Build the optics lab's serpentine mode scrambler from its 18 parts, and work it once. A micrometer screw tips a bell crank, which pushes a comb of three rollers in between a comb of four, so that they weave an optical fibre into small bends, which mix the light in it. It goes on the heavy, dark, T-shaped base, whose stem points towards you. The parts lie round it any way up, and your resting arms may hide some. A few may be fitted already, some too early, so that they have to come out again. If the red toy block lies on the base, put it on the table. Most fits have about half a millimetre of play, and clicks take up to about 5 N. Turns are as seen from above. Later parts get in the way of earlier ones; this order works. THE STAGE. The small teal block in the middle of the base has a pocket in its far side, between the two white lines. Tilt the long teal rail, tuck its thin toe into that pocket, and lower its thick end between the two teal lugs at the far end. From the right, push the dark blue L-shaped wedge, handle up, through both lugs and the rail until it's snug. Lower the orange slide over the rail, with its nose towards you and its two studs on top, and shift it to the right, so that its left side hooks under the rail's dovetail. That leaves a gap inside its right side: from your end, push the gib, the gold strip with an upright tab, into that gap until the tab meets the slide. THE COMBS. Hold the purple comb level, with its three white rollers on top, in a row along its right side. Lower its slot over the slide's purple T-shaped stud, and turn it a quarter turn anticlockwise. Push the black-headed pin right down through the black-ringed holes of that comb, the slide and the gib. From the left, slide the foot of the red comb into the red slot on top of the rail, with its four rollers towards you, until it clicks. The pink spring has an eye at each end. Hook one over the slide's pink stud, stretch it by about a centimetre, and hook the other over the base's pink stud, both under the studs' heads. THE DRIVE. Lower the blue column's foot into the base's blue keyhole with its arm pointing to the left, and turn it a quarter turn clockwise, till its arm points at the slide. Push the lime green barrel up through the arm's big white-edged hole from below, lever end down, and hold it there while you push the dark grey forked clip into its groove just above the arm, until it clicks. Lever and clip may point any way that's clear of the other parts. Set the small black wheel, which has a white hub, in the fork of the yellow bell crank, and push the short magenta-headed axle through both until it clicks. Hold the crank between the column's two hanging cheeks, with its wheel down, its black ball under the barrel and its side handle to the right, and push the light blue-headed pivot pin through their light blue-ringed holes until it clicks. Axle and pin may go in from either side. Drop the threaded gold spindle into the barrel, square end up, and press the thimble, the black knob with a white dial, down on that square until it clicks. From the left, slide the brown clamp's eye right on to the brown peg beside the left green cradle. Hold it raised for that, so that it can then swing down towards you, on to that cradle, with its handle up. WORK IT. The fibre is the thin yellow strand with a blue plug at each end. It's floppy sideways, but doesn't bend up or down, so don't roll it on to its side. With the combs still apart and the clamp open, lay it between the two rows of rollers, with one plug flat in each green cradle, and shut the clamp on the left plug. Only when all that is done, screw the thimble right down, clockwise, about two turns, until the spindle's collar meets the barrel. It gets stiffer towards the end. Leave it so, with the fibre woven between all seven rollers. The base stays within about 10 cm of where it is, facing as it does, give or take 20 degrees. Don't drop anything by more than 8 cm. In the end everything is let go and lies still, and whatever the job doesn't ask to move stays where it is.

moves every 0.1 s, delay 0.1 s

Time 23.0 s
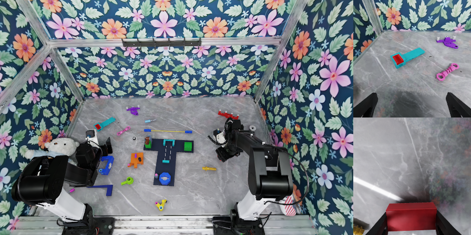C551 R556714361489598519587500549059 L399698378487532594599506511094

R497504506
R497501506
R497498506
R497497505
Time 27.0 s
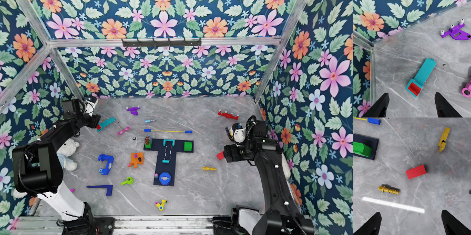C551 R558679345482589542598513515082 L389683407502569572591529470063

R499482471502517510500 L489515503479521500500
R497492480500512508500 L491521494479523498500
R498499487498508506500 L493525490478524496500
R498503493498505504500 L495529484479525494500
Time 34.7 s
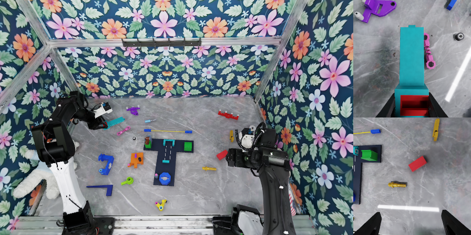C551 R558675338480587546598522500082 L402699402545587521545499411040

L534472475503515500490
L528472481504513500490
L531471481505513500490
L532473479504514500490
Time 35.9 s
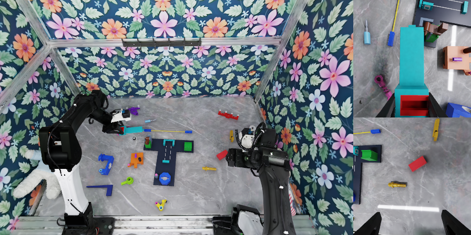C551 R558675338480587546598522500082 L431690385550587502506499400040

L535482472503515500490
L526483477503512500490
L527484476503513499490
L528485476503513499490
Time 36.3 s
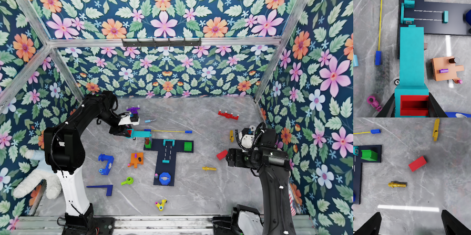C551 R558675338480587546598522500082 L442688379550587495492499400040

L532486473503515499490
L525486478503512499490
L528486477503513499490
L528488476503513499490
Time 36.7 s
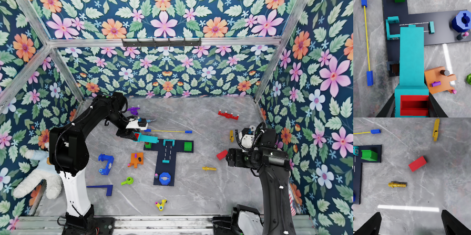C551 R558675338480587546598522500082 L452688373549587488478499402040

L533489474503515499490
L525489478503512499490
L526491477502512499490
L526493478502513499490
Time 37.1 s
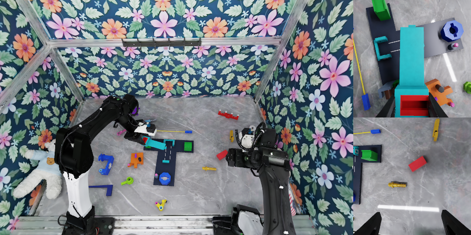C551 R558675338480587546598522500082 L462688367547586482464499407040

L531495476502515499490
L524495481502512499490
L526498481502512499490
L527503482501513500490
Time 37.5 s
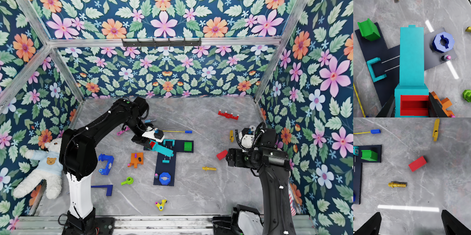C551 R558675338480587546598522500082 L472687360545586476452501412040

L532506481501514500490
L525505485501511500490
L525506482501512500490
L526506484501513500490
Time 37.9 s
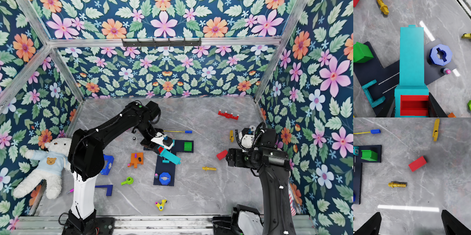C551 R558675338480587546598522500082 L482690354541586470441500419040

L531508483501514500490
L523507486501511500490
L523508482500512500490
L524509483501513500490
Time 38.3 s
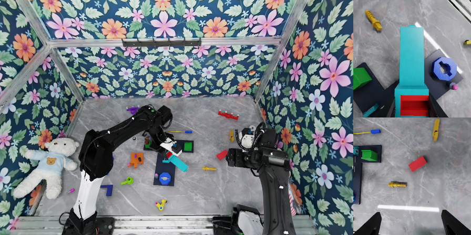C551 R558675338480587546598522500082 L491694349537586465431501428040

L530511482501514500490
L521510485501511500490
L521512482500512501490
L522513483501512501490
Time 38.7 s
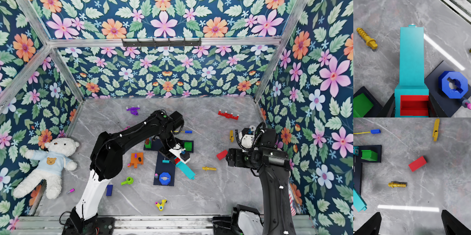C551 R558675338480587546598522500082 L500698343533586461422501437040

L525515485501512500490
L517513487500510501490
L511514487500509501490
L507512491500507501490
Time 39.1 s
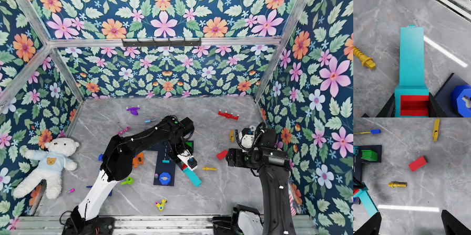C551 R558675338480587546598522500082 L509704339529586458416502446040

L506512492501506501490
L506512495501505501490
L504509497501504500490
L503508498502503500490
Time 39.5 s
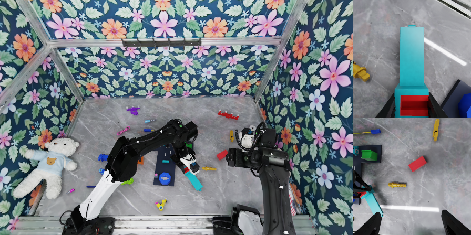C551 R558675338480587546598522500082 L510708337526586456414500449040

L501507500
L500508501
L498511500
L497513499
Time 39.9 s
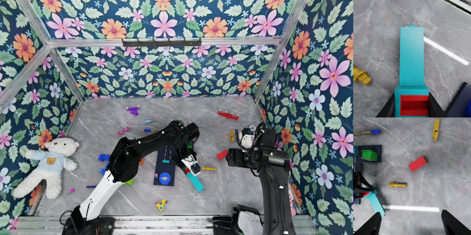C551 R558675338480587546598522500082 L512709338527586457414502450040

L496512499
L497509499
L497507499
L497506499
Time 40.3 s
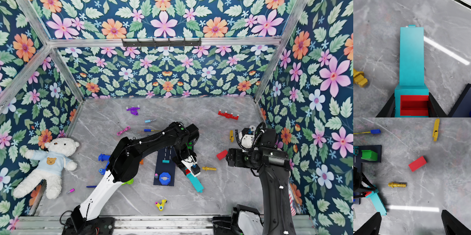C551 R558675338480587546598522500082 L512711338527586457413502450040

L496506499
L496505498
L496505499
L497503500
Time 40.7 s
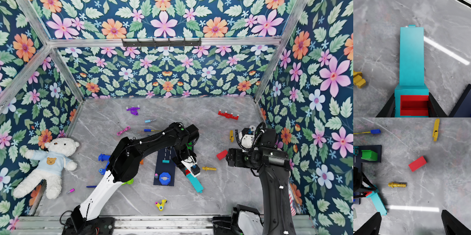C551 R558675338480587546598522500082 L511712337526586456413501450040

L498501500
hold
hold
hold
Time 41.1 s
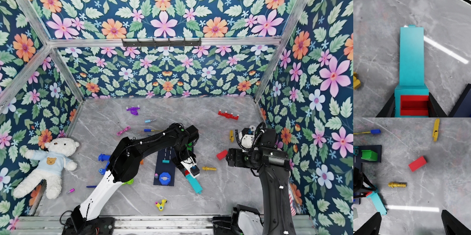C551 R558675338480587546598522500082 L510713337525587457413501451040

L501498501
L501498501
L501498501
L501498501
L501498501
L501498501
R500501500500500500474 L501498501500500499523
R500500500500500500474 L501498501500500499523
R500500500500500500487 L501498500500500499516
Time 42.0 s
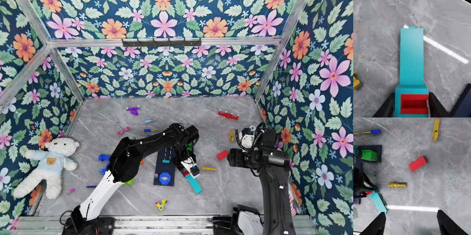C551 R558675338480587546598522500057 L510713337525587457413501451061

L501498500
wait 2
R488506496501495498500 L497490506
R475512493502491497500 L493482511500499500500
R465519489503488495500 L488474512499496500500
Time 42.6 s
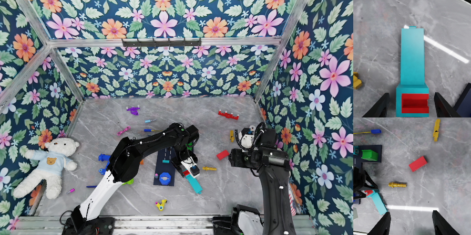C551 R555675338479586546598521505057 L511710338526587458412503452061

R464525487503489495500 L481473512497493502500
R469525490503491494500 L476473510496491502500
R471526493503493494500 L476469506496488501500
R471526495504493494500 L477468502496485499500
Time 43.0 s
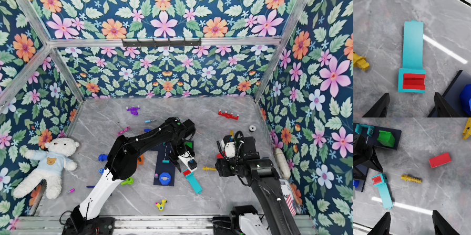C551 R541682332474586543595517525057 L506706343528587458416501446061

R471527496505494494500 L478471499496482499500
R472527496506495495500 L481476500496481498500
R472526497507495495500 L483481502496480497500
R471526498507495495500 L483483503496479497500
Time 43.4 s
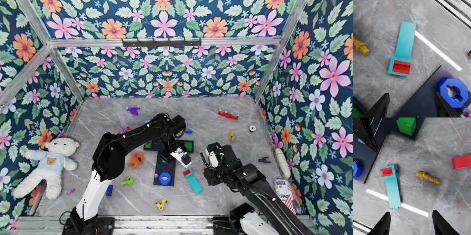C551 R529691328472587540591511539057 L498700342533585459425497433061

R471527498507495496500 L482483504497478497500
R471528499507495496500 L482482504497478496500
R475526499506497497500 L485482504498480496500
R479525505506499498500 L483482504497477496500
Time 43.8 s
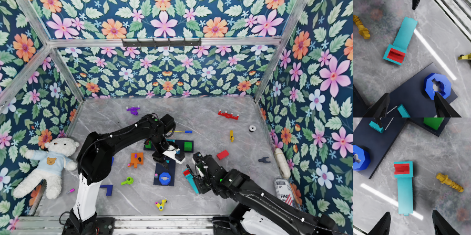C551 R519700324473588538586504551057 L491696342541584464440495420061

R483524511507501500500 L480482504496475496500
R490518511506502500500 L475482504495472496500
R495510508505502501500 L474480506495471496500
R497501507505502502500 L474480506496471496500
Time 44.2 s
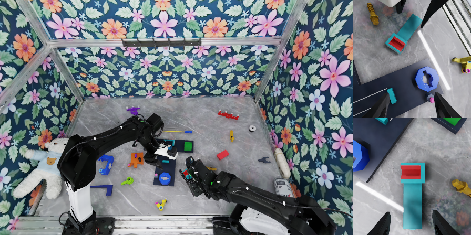C551 R515706326473587540585502552057 L482693342550582471461491408061

R500501504504502501500 L475482505495471496500
R502503502503502500500 L474483504495471496500
R503504501502502499500 L474484504495471496500
R503504500 L474485504495471496500
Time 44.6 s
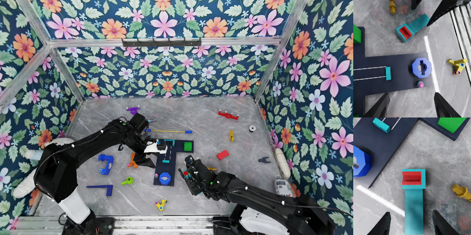C551 R515706327472586543586502552057 L472688342557580483488487402061

R502502500 L474485505495471496500
L473486505495471496500
L472487505495471496500
L472487504495471496500
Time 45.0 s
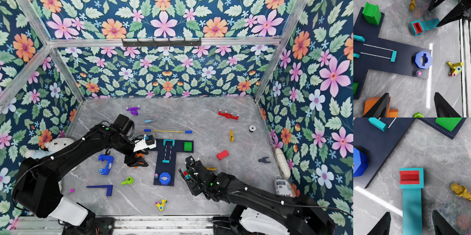C551 R515706327473586544586501551057 L462684343562579496515483403061

L471488504495471497500
L471489505495471497500
L470491505495471498500
L469493505494471499500
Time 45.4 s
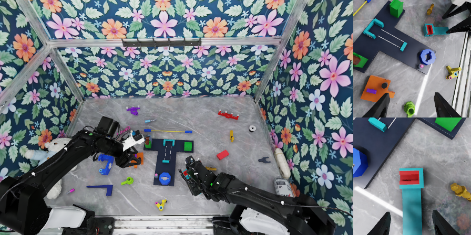C551 R515706327473586544586501551057 L453680343564577509541477412061

L467493505495471499500
L466495504494471499500
L465496502494471500500
L465497502493471500500
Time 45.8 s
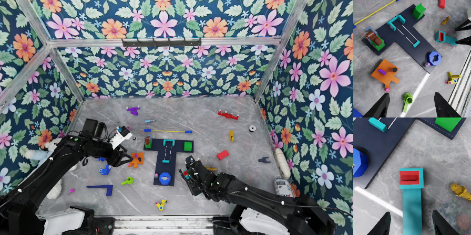C551 R515706327473586544586501551057 L444677345561576523562472427061

L465498501493471500500
L464499501493470500500
L465499500493471500500
L475501500494478500500
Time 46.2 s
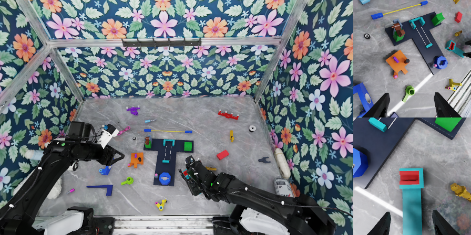C551 R515706327473586544586501551057 L434674345554577534579468448061

L477502500495480500500
L478502500495481501500
L476501501496481501500
L481501501497485501500
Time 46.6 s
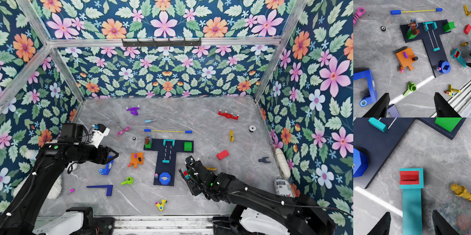C551 R515706327473586544586501551057 L428673345549578539586464464061

L483502501498487501500
L485501502499488501500
L484500502499488502500
L484501502499488502500
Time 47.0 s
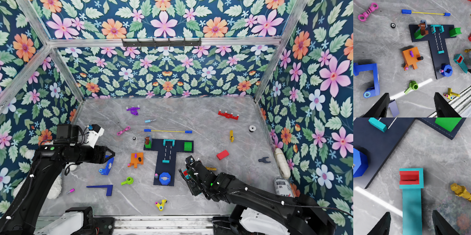C551 R515706327473586544586501551057 L424673345545579541589463473061

L484501502499488502500
L485500502500489502500
L488500502501491502500
L491500502501493502500
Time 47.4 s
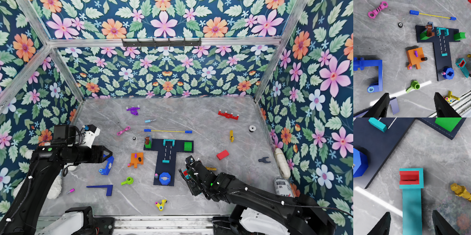C551 R515706327473586544586501551057 L422673345542580543591463481061

L492501502501495502500
L493501502501496502500
L493501503501496502500
L494501503501496502500
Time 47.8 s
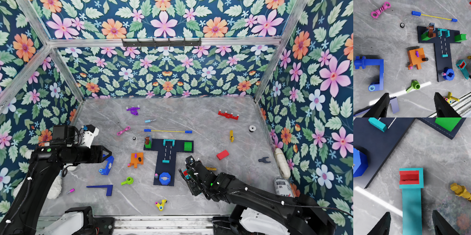C551 R515706327473586544586501551057 L421673345541580544591463483061

L495501503501497501500
L496501502
L497501502
L499500502
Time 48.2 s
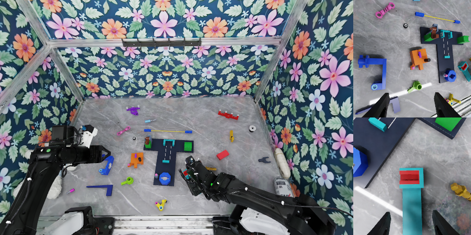C551 R515706327473586544586501551057 L420674345539581545592464485061

L500499502
hold
hold
hold
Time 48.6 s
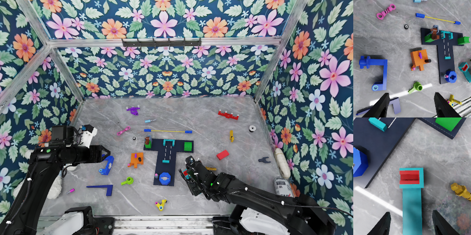C551 R515706327473586544586501551057 L420673345539580545592464485061

hold
R499508503499501499500
R499514505
R499516507498501499500
R497514509
R494509511
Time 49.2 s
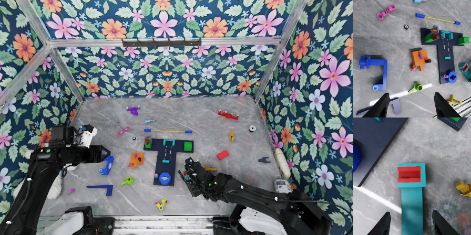C551 R515711326476588541586501550057 L420673345539580545592464485061

R494508511
R496505509
R496504509
R496505509
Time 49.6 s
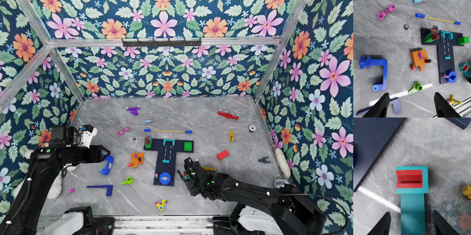C551 R514713328474588541586501550057 L420673345539580545592464485061

R497507509
R498508509
R498504508
R498502507
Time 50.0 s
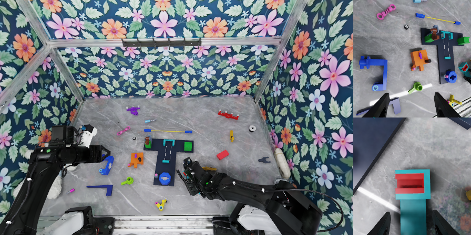C551 R514715329475588541586501550057 L420673345539580545592464485061

R499500506
R500501505
R501501505
R501501505
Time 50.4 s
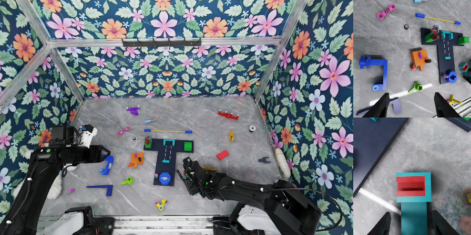C551 R513715329474587542586502550057 L420674345539580545592464485061

R500501504
R500501502
hold
hold
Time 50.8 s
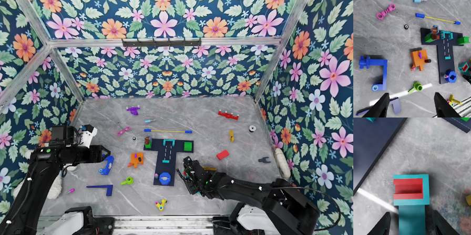C551 R513715330474587542586501550057 L420674345539580545592464485061

R500500500500500500468
R500500500500500499468
R500500500500500499483
R500500500500500499491
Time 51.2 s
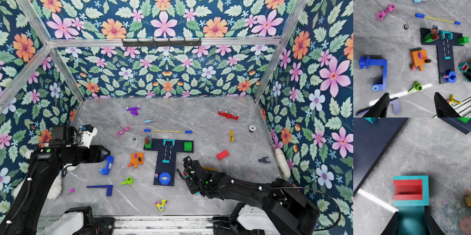C551 R513715330474587542586501550034 L420673345539580545592464485061

R500500500500500500491
R500500500500500499492
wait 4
R501489501
R501478501
R493464511501505500490
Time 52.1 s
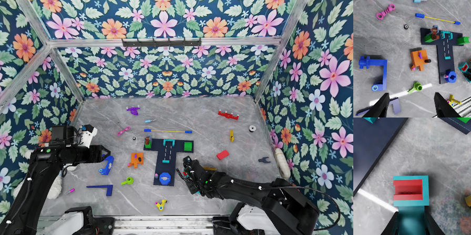C551 R514714330476588541586500550034 L420673345539580545592464485061

R484451523503509502490
R475449538504515502490
R473455544503520501490
R477470541502521500490
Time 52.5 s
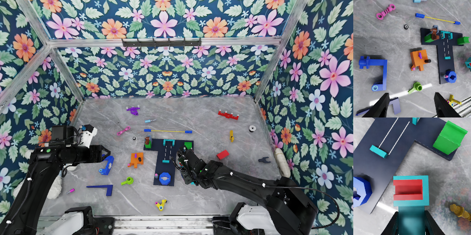C551 R505700341479586546591500542034 L420673345539580545592464485061

R480478538503521500490
R483482535504520501490
R481487536505519502490
R478490537506519503490
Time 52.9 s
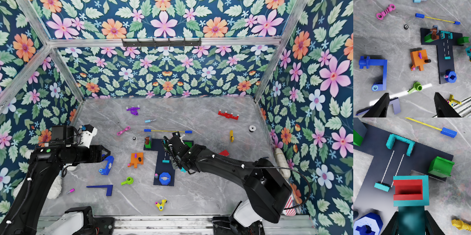C551 R498695353488586550597498525034 L420673345539580545592464485061

R477493538507519503490
R477498539507519503490
R478502538508518503490
R480504534508517504490
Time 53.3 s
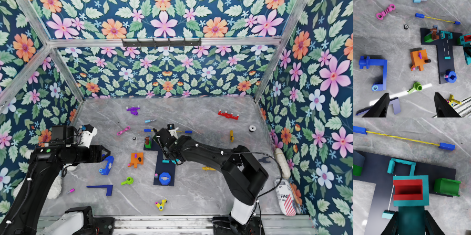C551 R490698365497584554600498510034 L420673345539580545592464485061

R486500525507513503490
R488501520507511504490
R489501517507509504490
R489504516507508504490
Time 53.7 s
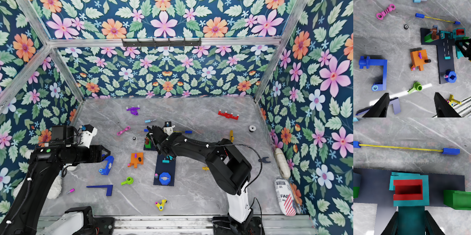C551 R487702370502583556600498500034 L420673345539580545592464485061

R490504514506507504490
R491499512506506504490
R492496511506504504490
R492495509506503504490
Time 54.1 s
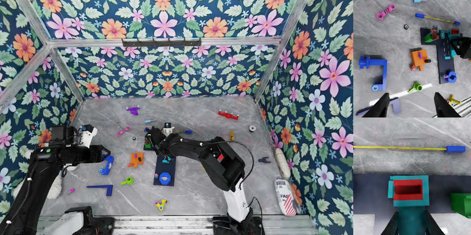C551 R486706372504582557600498496034 L420673345539580545592464485061

R493498508506503504490
R494501507505503503490
R496504505504503502490
R498504503503502501490
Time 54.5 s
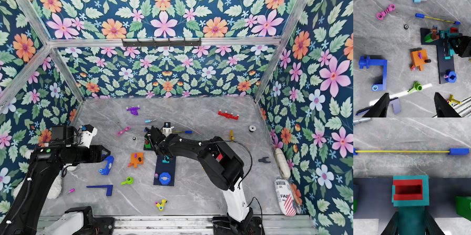C551 R485707373503581558600500495034 L420673345539580545592464485061

R498501503503502501490
R499499502503502501490
R499499502503502501490
R500499502503502501490
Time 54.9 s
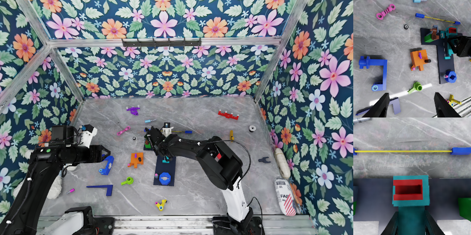C551 R485708374503581558600500495034 L420673345539580545592464485061

R501501502502503501490
R502503502501504501490
R501505500
R499506499500501501490
